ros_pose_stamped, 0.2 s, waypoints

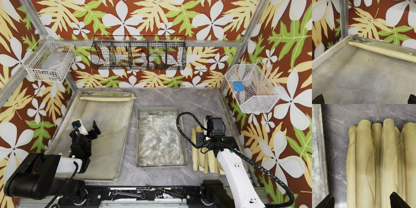R 239 -307 150, 50 -6 -86, -10 -99 1, 61. L 331 334 130, 94 30 -16, 31 -94 10, 94. Camera -118 -57 881, 63 0 -78, 0 -100 0
right_pose: {position: {x: 0.2391, y: -0.3074, z: 0.1495}, orientation: {x: 0.964, y: -0.047, z: 0.260, w: 0.018}}
right_gripper: {position: 0.0605}
left_pose: {position: {x: 0.3311, y: 0.3343, z: 0.1303}, orientation: {x: -0.744, y: -0.153, z: -0.646, w: 0.067}}
left_gripper: {position: 0.0938}

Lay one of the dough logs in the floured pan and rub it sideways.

right_pose: {position: {x: 0.2316, y: -0.3071, z: 0.1492}, orientation: {x: 0.969, y: -0.053, z: 0.243, w: 0.012}}
right_gripper: {position: 0.0594}
